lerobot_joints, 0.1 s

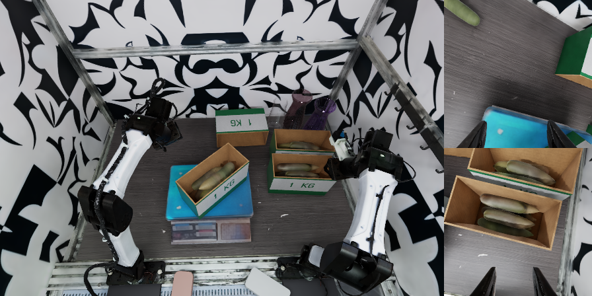R joints -28 73 84 -77 -18 -34, 267 -385 271, 48 8 -87, 17 -99 0, 36. L joints -17 106 109 -64 -6 -39, 432 184 243, 48 -5 -88, 34 -91 24, 59. Camera -117 -9 959, 57 -1 -82, -3 -100 -1
{"right_j1.pos": -28.1, "right_j2.pos": 73.2, "right_j3.pos": 83.7, "right_j4.pos": -76.9, "right_j5.pos": -18.1, "right_j6.pos": -33.8, "right_grip.pos": 39, "left_j1.pos": -17.4, "left_j2.pos": 105.9, "left_j3.pos": 109.3, "left_j4.pos": -63.7, "left_j5.pos": -6.1, "left_j6.pos": -38.9, "left_grip.pos": 65}

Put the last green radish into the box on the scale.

{"right_j1.pos": -28.1, "right_j2.pos": 73.2, "right_j3.pos": 83.7, "right_j4.pos": -76.9, "right_j5.pos": -18.1, "right_j6.pos": -33.8, "right_grip.pos": 40, "left_j1.pos": -11.9, "left_j2.pos": 112.8, "left_j3.pos": 110.9, "left_j4.pos": -56.0, "left_j5.pos": -15.4, "left_j6.pos": -56.6, "left_grip.pos": 66}
